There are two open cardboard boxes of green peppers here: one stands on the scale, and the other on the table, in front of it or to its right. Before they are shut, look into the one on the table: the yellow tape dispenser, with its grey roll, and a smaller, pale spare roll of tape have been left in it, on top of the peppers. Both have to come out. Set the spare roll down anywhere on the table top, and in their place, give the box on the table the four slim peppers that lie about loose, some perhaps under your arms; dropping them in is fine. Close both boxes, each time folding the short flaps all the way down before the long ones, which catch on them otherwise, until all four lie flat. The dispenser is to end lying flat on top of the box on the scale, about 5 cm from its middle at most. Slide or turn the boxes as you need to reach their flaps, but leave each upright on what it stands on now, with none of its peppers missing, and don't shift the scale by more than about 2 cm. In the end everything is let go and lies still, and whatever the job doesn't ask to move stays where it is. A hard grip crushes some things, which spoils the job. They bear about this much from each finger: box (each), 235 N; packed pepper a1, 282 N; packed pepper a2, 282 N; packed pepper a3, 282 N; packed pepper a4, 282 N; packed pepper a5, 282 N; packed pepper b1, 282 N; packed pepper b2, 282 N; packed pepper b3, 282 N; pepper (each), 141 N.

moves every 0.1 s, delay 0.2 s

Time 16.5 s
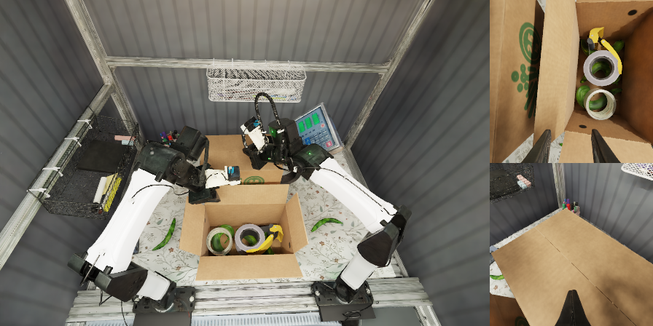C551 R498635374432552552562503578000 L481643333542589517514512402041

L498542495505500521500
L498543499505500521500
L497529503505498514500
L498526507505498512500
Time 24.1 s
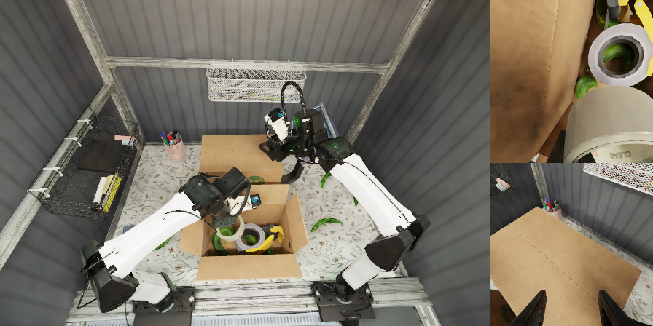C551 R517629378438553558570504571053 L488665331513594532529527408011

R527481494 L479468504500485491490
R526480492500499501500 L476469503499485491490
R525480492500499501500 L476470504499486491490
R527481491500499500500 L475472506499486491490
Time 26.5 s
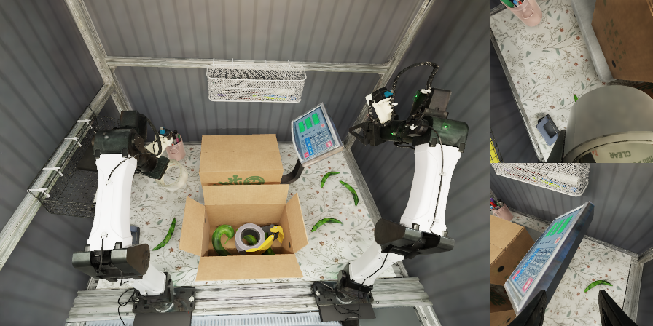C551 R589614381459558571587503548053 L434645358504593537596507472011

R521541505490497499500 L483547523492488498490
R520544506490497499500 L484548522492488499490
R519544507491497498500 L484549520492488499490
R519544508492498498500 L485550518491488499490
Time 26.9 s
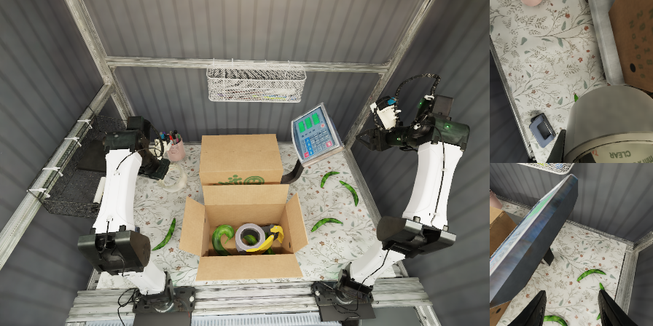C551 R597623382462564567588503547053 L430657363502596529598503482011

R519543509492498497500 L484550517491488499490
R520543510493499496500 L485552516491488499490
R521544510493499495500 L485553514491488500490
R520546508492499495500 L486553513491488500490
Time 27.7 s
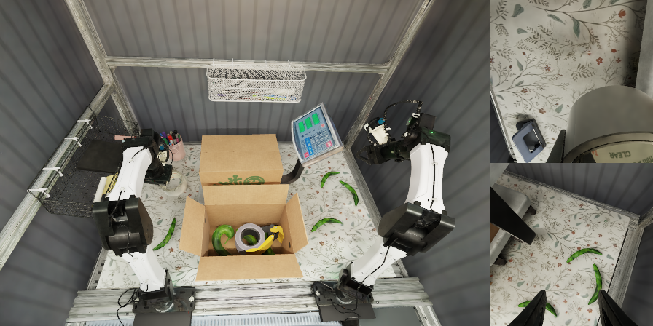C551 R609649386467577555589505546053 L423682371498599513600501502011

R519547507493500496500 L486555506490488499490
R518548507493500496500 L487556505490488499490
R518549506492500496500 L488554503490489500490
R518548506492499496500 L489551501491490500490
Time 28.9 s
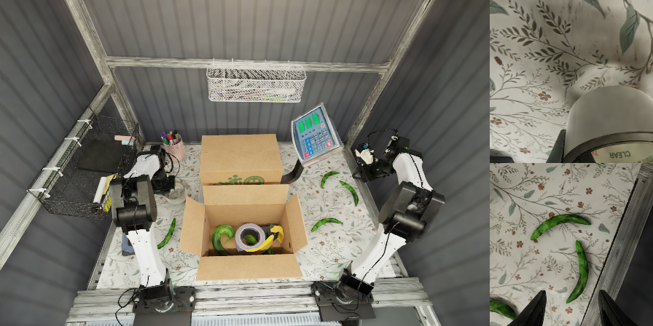C551 R624688390480590539591501542053 L418713378497600501598503521011

R505523498495499500500 L497517491494499499531
R505522498495499500500 L498516490495499499531
R504524497494500501500 L499511492496500499524
R503524496494500501500 L500505495
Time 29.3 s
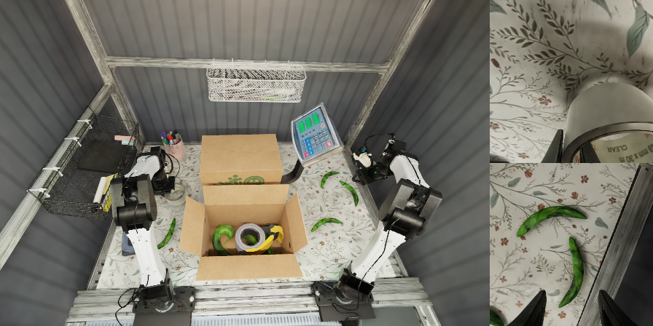C551 R626694391483591538591499542053 L417715378497600499597503522029

R502522495495500501500
R502521495495499501500
R501521495495499502500
R501521495495499502500
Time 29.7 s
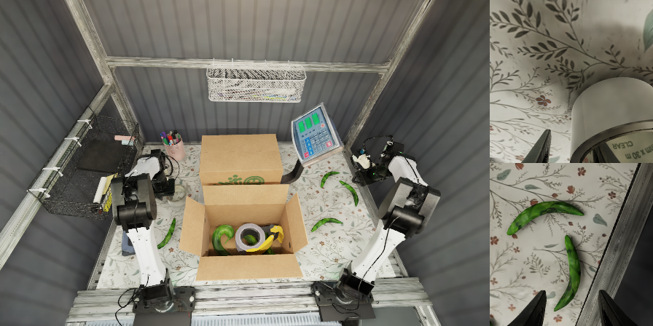C551 R628698392485592536591498542053 L417718376497600497597503523041

R500518495495499502500
R499515494495499502500
R498514494495499502500
R498513494495499503500
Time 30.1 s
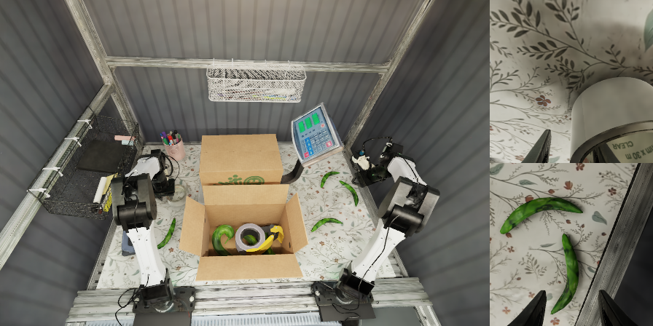C551 R629700392486592536591498542053 L417718376497600496597503523041

R498513494495499503500 L500499501
R497513494495499503500 L500499502
R497510494496500503500
R497504496498500502500
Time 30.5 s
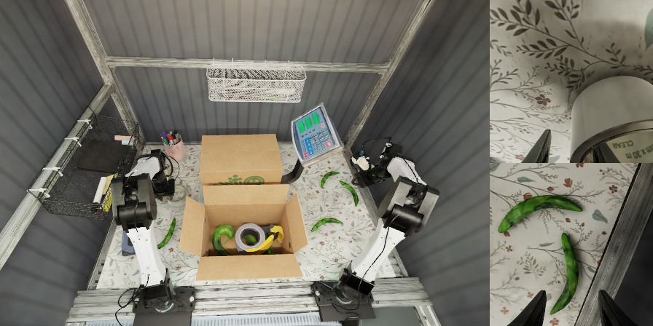C551 R629702392486593534591498542053 L417718376497600496597503523041

R498500497
R498500498
R498499498
R498499499
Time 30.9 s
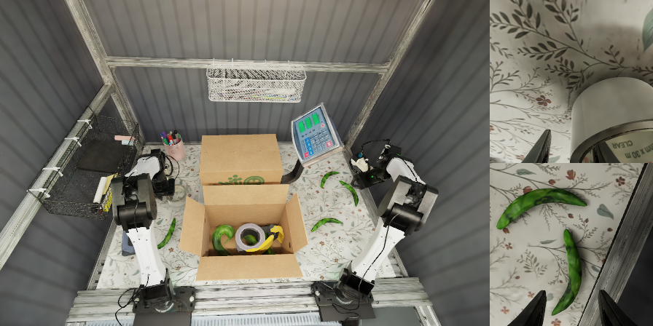C551 R629704391485593532591501542053 L417717376497600497597503522041

hold
hold
hold
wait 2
R500498501
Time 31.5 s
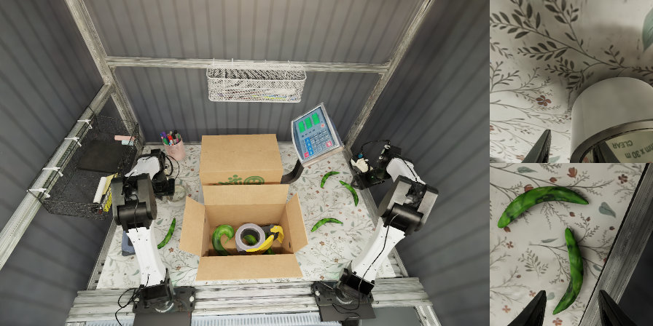C551 R628704390484594531591501542053 L417717376497600497597503522041

R500498501
R500498501
R502508501499503499500 L500488500
R504518502498505499500 L500476499
R506527502497508499500 L500462499
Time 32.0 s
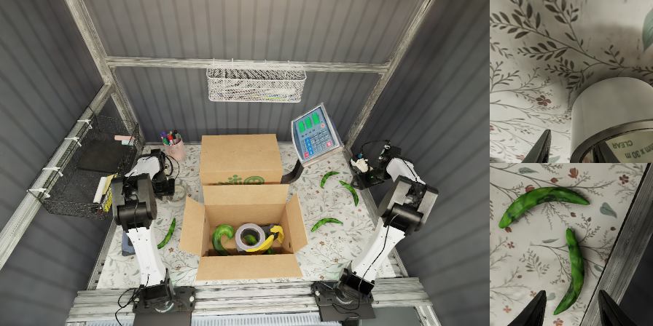C551 R628704390484594531591502542053 L417717376497600496597503522041

R509534504497510498500 L500453498
R509531504497509498500 L501458496
R508531505498506497500 L507456491502503500510
R507529506499504497500 L514453486504506499510
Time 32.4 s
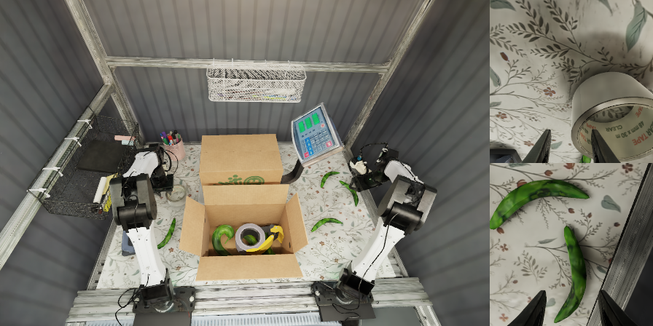C551 R628710390484594531593503537053 L416710378497600496597503522041

R506525506500503497500 L520447484506509499506
R505523505499502497500 L523444485509510499500
R505519504499502497500 L528446484509512498500
R505514504499502497500 L522463487506510498500
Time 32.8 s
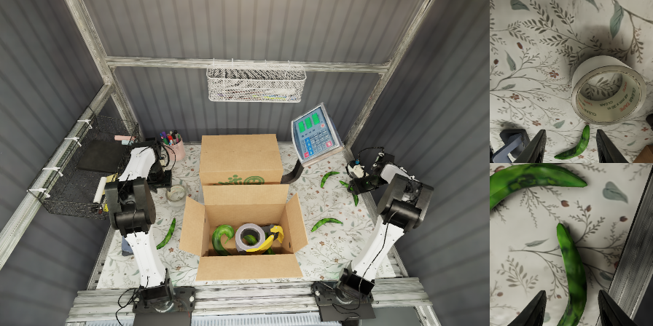C551 R629716390485594530594504535053 L418699375497600499598503519051

R505514503499502498500 L522467485505510498500
R504514502498502498500 L523467484505510498500
R503516502498502498500 L527459482507512498500
R502515501498502498500 L523463485507510498500
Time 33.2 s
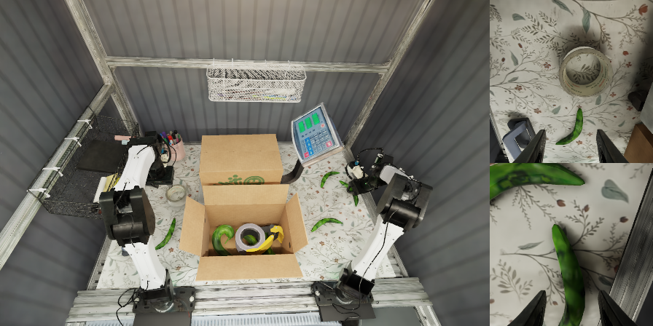C551 R630718391486594531594502535053 L423687372498600505600502510051

R503513501498502498460 L523461484507510497500
R503511500498502498460 L523461484507511497500
R504510501498502498464 L527456484509512497500
R504510501498502498484 L524461487509510498500
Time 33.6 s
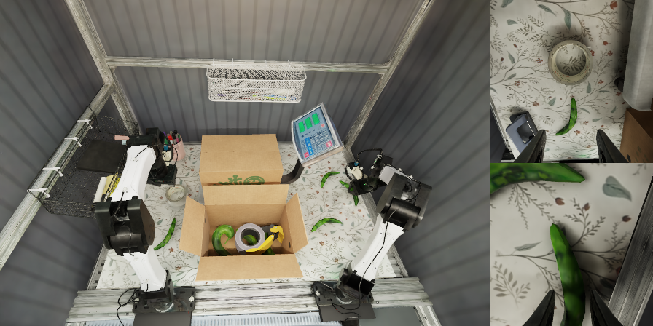C551 R630719391486594531594503534026 L429678368500600510600500500051

R503505500498502498487 L524459485510511498500
R503499499498502498487 L525460483510511498500
R503492499498501498487 L528457480510513497500
R503492499 L523463484509510497500
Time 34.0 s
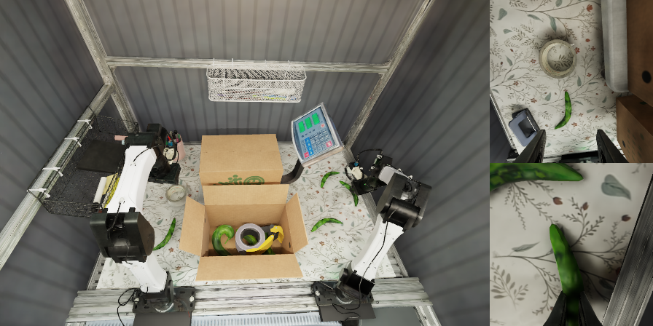C551 R630720391486594531594503534013 L435668364502599515600499491051

R503478498 L527458479511513497500
R502465497 L532456474511515497500
R502452497 L538456469512517497500
R502440497 L538458467512517497500
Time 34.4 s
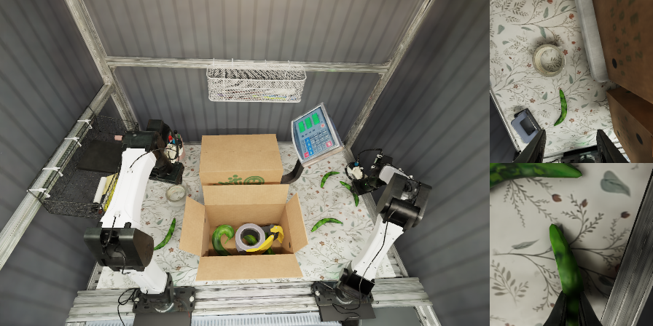C551 R630719391487595529594503533013 L442658359505598522598499480051

R502447498503500498490 L525472475509511497500
R500460499503500498490 L524480476507511497500
R499476497 L527485476507512497500
R499484498 L535489471508514498500
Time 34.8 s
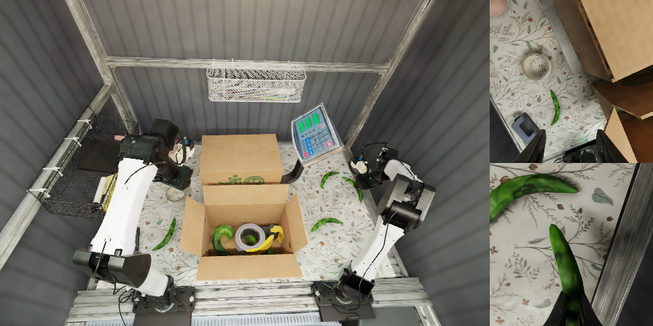C551 R631708391487595529594503533013 L451648351510595529594501465051

R500485499 L538492467508516498500
R501484501 L537498471508514497500
R502484502502500498490 L535503478508512497500
R502485503503500498490 L535510483508510497500
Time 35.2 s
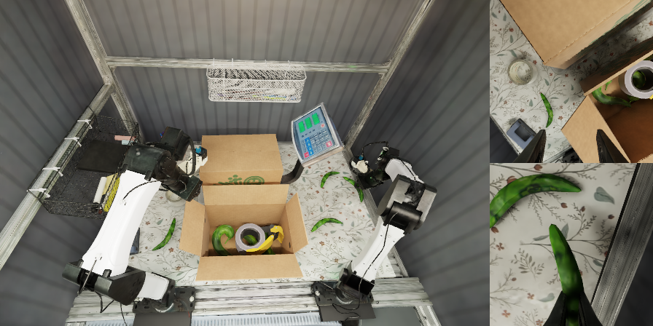C551 R630707389486595528594504533013 L462646341517594530586501449051

R502489503 L536513487508510497500
R501496501 L536515490509509497500
L536516493509509496500
R500503500 L536517495509508495500
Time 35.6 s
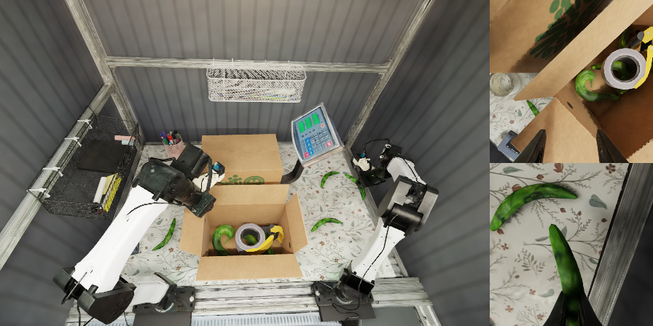C551 R630703390488595530594501533013 L473652332521594528577502436051

R500503500 L536517498509508494500
R500503500 L537518499510509494500
R500503500 L538518501510509494500
R500503500 L539518503510509493500
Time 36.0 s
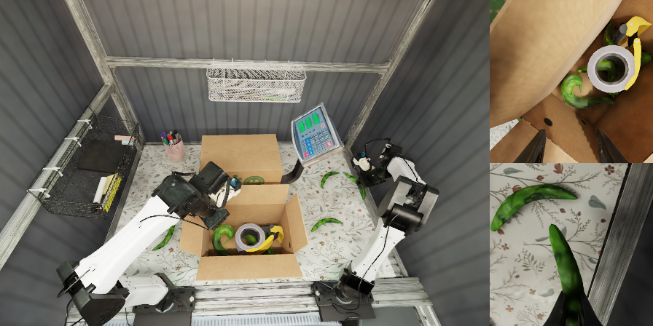C551 R630703390488595530594501533013 L483661328524593527567504426051

R500503500 L540517505510509493500
R500503500 L530509507508506493500
R500503500 L530509510508506494500
R500503500 L528509511508506494500
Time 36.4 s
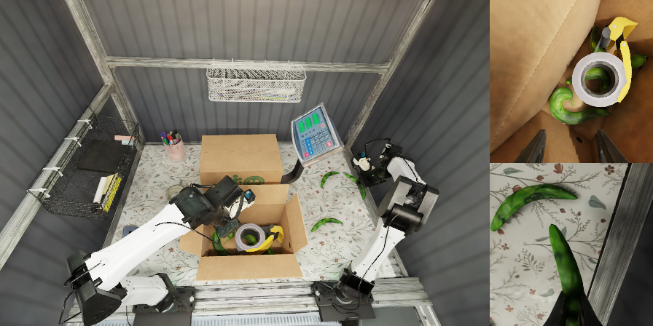C551 R630703390488595530594501533013 L493669326528592528558507419051

R500503500 L528512509507508495500
R500503500 L522508507506506496500
R500503500 L520504508506506496500
R500503500 L518502508506505495500
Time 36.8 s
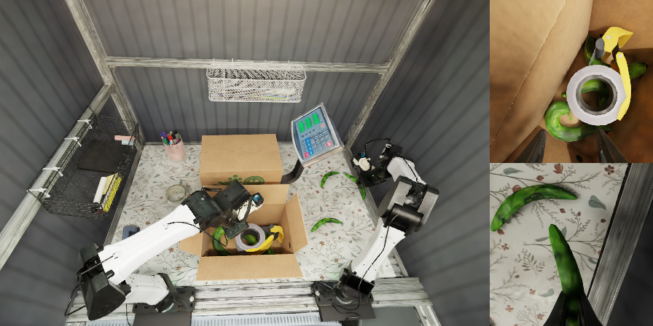C551 R630703390488595530594501533013 L499674328531590529554508416051

R500503500 L517503507505505496500
R500503499 L516504506505505497500
R500503499 L515503505504505497500
R499503499 L514502505504505496500
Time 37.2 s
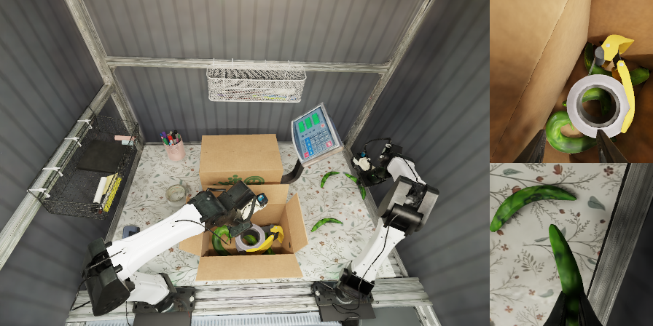C551 R631703390488594531594501533013 L503676330533589530551510415051

R499503499 L514502504504505496500
R499503499 L513502504504504496500
R499503499 L511502502503503497500
R499503499 L509501501503503497500
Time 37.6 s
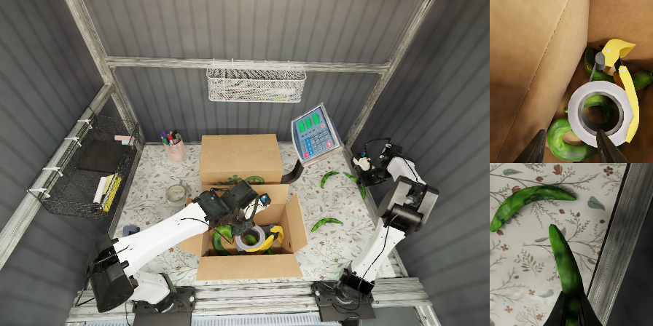C551 R631703390489594531594501533013 L505677331534589531548512413051

R500502499 L508499500502502497500
L507498499502502497500
L507498499502502497500
L507498499502502497500
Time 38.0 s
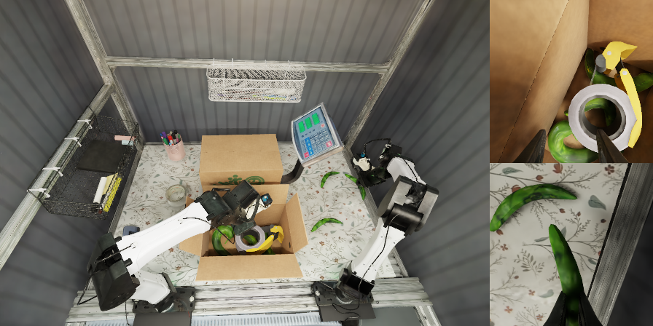C551 R630703390488595530594501533013 L506678332534589531548512413051

L506498499502502497500
L504498499501501497500
L502498499
L501497499
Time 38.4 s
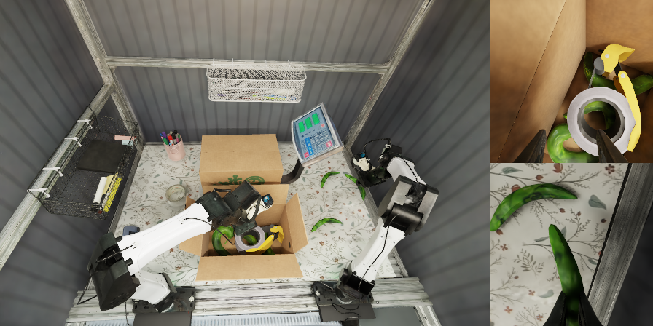C551 R630703390488595530594501533013 L507678332536588532547512412051

L500496499
L500496499
L499497499
hold
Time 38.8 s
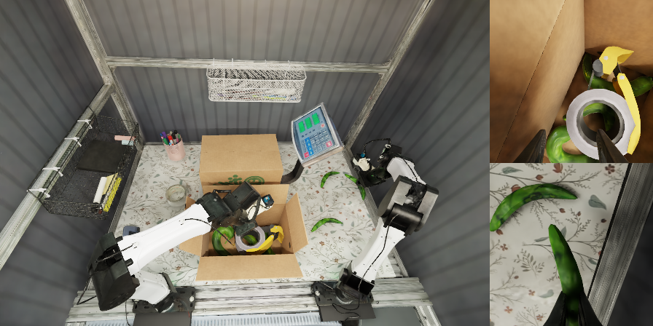C551 R630703390488595530594501533013 L508678332537587532546512412051

hold
hold
hold
R496494494 L500512501
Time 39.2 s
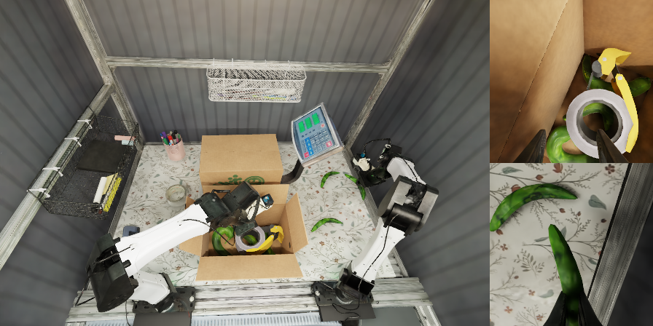C551 R630703390488595530594501533013 L508677332538587532546512412051

R492488488 L500524501499500500500
R486478479501499501490 L500535502498501500500
R482465473503498500490 L502538503
R486462481505498499490 L505524505500501497500
R485459482506498499490 L505519508
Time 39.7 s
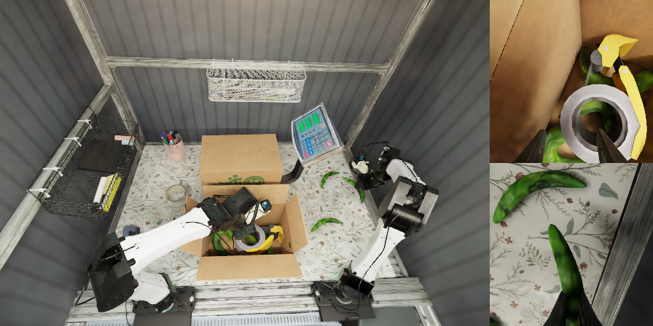C551 R628704386486595527594504533013 L507685330537588529545511412051

R482463479505498501490 L505516509
R479469476504498502490 L504518508
R477465473505497502490 L502521506
R476462474506497502490 L502521506
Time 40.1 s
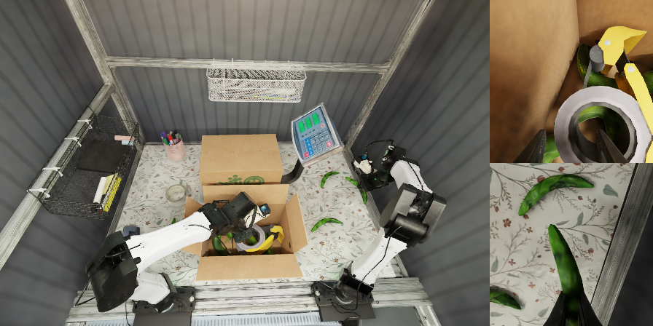C551 R625695379488595529594502533013 L507691330540587529545510411051

R477465475505497502490 L502520506
R476464474505497502490 L501520506
R474466472505497502490 L501521506
R474470473504497502490 L501520505
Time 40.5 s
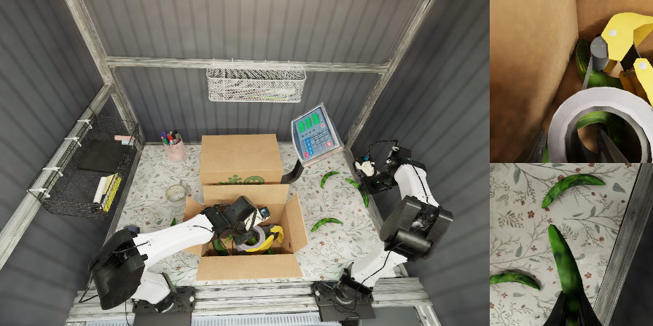C551 R619686371487594532594502534013 L508696330540587529545509411051

R473468472504497502490 L501515505
R472467472504497503490 L499512504
R472471474504496503490 L498511503
R470470473504496503490 L497510503498499503460
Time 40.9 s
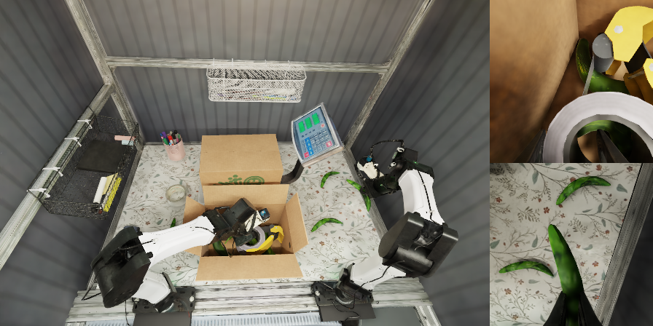C551 R614677363487593535594500534013 L508699331542586530545510411051

R468470472504496503490 L496510502498499503460
R469473474503497503490 L497511499497500503466
R465469472503497504490 L494501499497499503469
R462465470503497504490 L492491498497499503469
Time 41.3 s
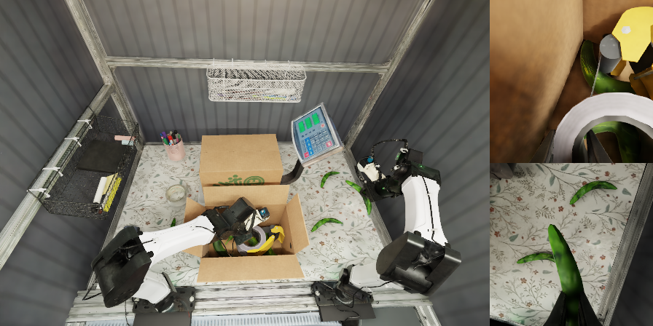C551 R608669356486592537593499537013 L508699332542585531545511411031

R456459471504497504490 L490478498497499503469
R454453473505497503490 L487467498498499502490
R451452478504498503490 L486457499
R452455480502499503490 L488447501501499498472
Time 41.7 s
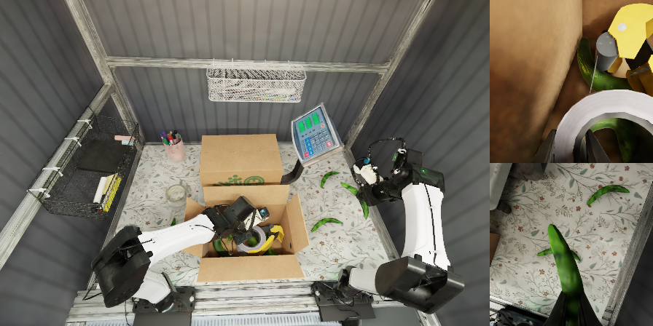C551 R597660348483591538591500541013 L507698331539587529544510411029

R469471485 L495451504503499496472
R487485489500504501490 L502459506505500494473
R500495492500506500490 L506469506505500493490
R501495495501504500490 L506474506505500493490
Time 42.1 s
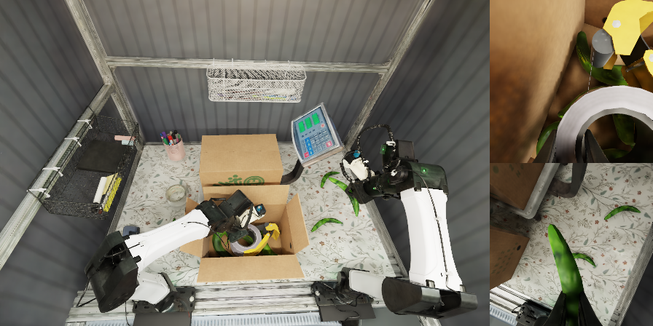C551 R583648344478589539588501547013 L502692330534590526545508411027

R501494497502502500490 L509473508505500492490
R500494497503502500490 L510472509506500492490
R500493498503501500490 L510473509506500492490
R500494499503500499490 L508479507505500493490
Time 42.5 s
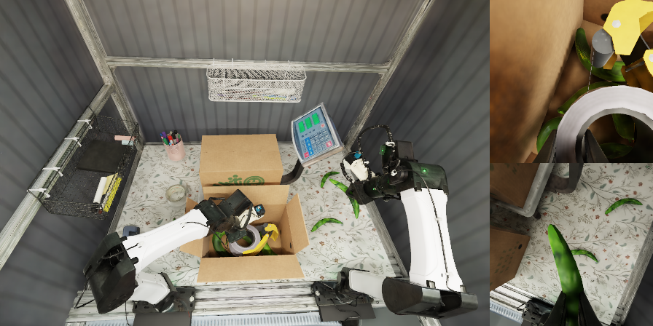C551 R583648343479590538590503543013 L501691329533591525544508411027

R500496501 L505489504503500495490
R500498501 L504497503
R500498502 L503501502
L503501501
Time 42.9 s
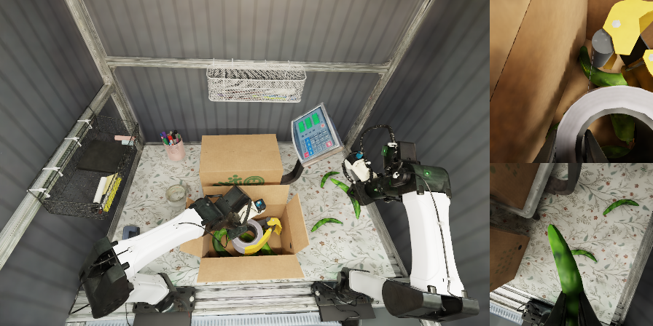C551 R583647342480590540591501542013 L503684331539587529545510411027

L502502501
L501502501
L501502500
L500503500
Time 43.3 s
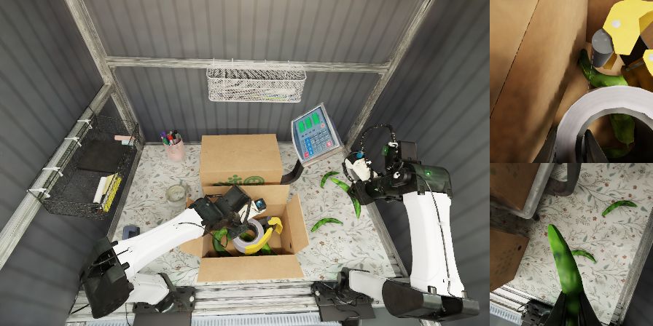C551 R583647342480589540591501542013 L503684331540587530545510411027

L500503500
L500503500
L499503500
L499503499
L499502499
L499502499
L499502499
L494492495
L488482491499501500490
L484468491
L482453493500501497490
L485448495501501496490
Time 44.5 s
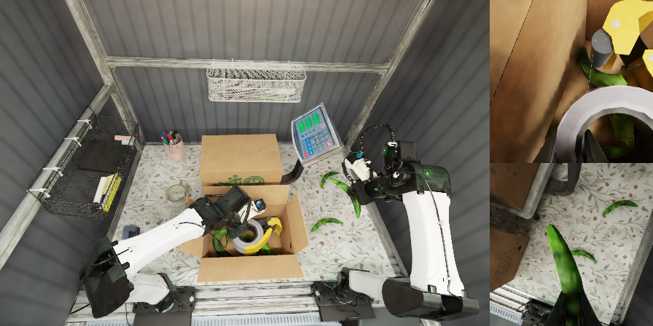C551 R583647342480589540590501543013 L502684331539588528545509411027

R493498499500498501490 L486448494500501496490
R486496497500496501490 L485453491498501497490
R480494496500495501490 L485454489497501498490
R485495496 L487466489497500499490
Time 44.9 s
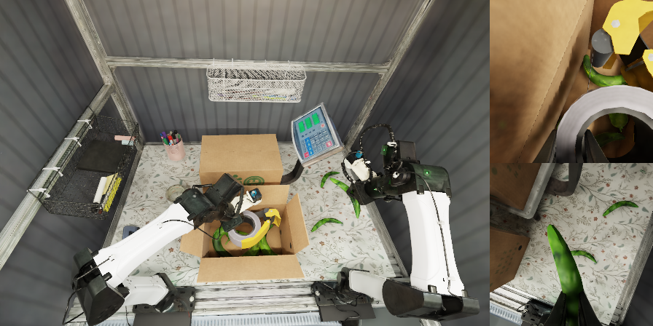C551 R582646342479589540590501544013 L499669332543585531546509411027

R485496495499498501490 L488465490498500498490
R483496493498497501490 L487465491497498498490
R477495492498495501490 L486457494498497498490
R483497493498497501490 L490465495498497498490
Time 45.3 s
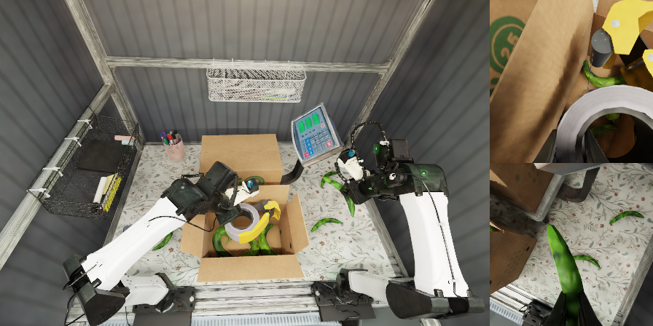C551 R576644342476588540586500551013 L497657332545584531547507412027

R483497492497498500490 L491469498498496498490
R481496491497497500490 L489472500496494498490
R477494491498496500490 L488469504497493498490
R475494490498495501490 L489465511499490496490
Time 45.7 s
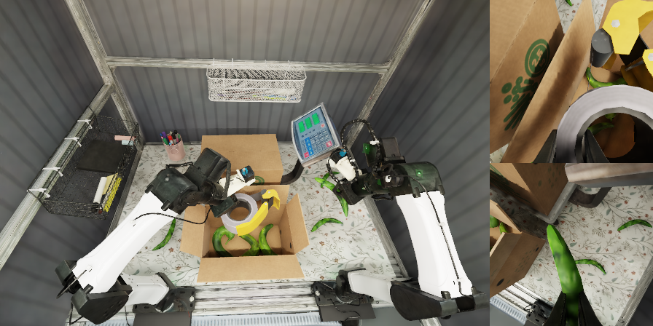C551 R569642340473588539582500557013 L494643333547581534550507414027

R473494490497495500490 L489466516500489496490
R478496492497497500490 L490477514498490497490
R476496492497496500490 L490482520499488498490
R474496490497496499490 L489485525499487498490
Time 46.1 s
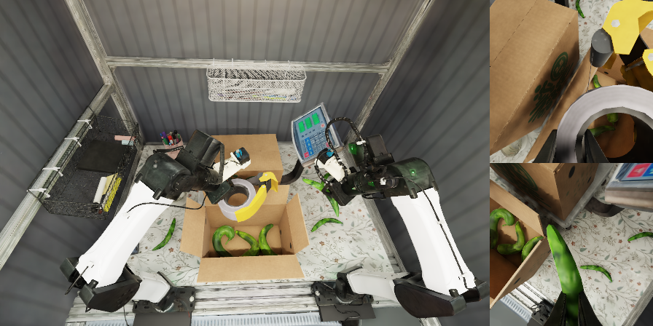C551 R559639338468588536575500566013 L492632339547578541557507418027

R480497491498497499490 L491488519499489498490
R477497492498496499490 L490488526501488498490
R476497491498496499490 L490489529502487499490
R466495490498493499490 L489489539503485498490
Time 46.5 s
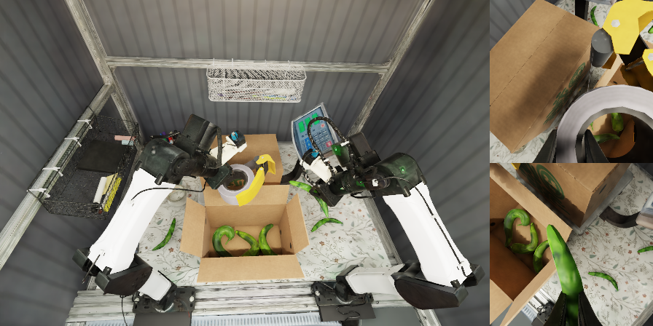C551 R549637335465588533569501572013 L490627347545577545565506424027

R463497489498492499490 L488490545504483498490
R464500489498492498490 L487494546504483499490
R465502489498492497490 L489494547505483498490
R465505488498491497490 L489495548506483498490
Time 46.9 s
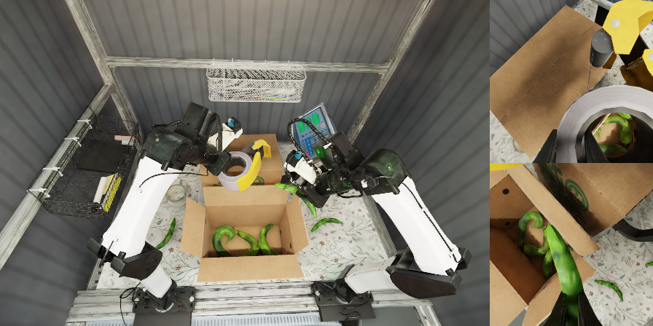C551 R537635332461588528560501580013 L488625358540576551574506433027

R465508488498490496490 L489495549506483498490
R468515488497490495490 L489495547507484498490
R469519489498489494490 L490496545507484498490
R472526490498488494490 L492501532505488499490
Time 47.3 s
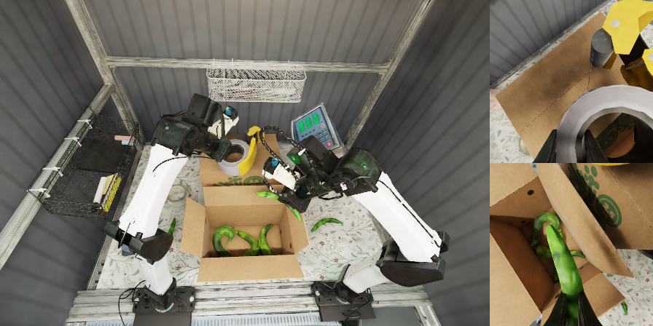C551 R524636327460589521548501588013 L485627372533576557582507443027

R472530491498487495490 L495505522503491500490
R476534493498488495490 L497507513501493501490
R480533494498489495490 L498510510500494501490
R482529495499489496490 L498512509499495502490
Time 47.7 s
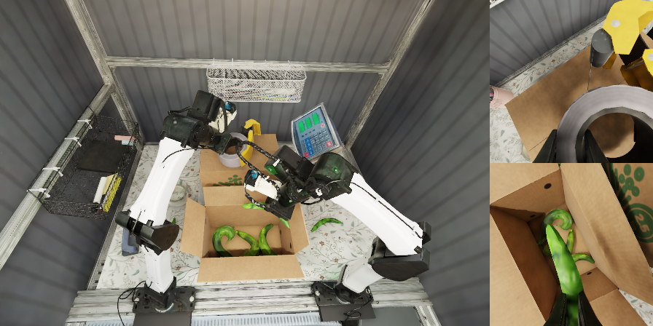C551 R515643323463592514537501593013 L484630381527575560586508450027

R488519496499492498490 L499510508499495502490
R490516496499493499490 L499504507500496501490
R492516496498494499490 L498500505501496501490
R493518495498494498490 L498497503502496500490
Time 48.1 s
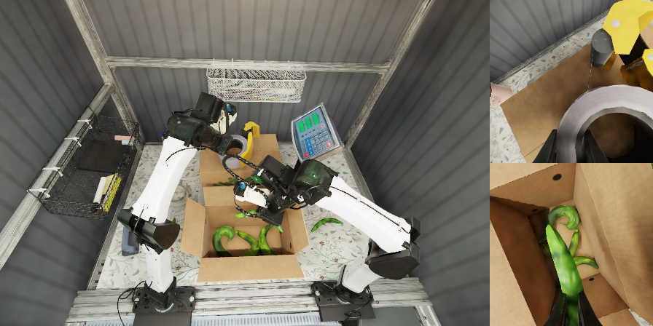C551 R510651322466593510528500596013 L484634382525578558587508452027

R493517495497495498490 L498495502503496500490
R493516495497495498490 L498495502503496500490
R494515495497495498490 L498495502503497500490
R495516495497495497490 L498496502
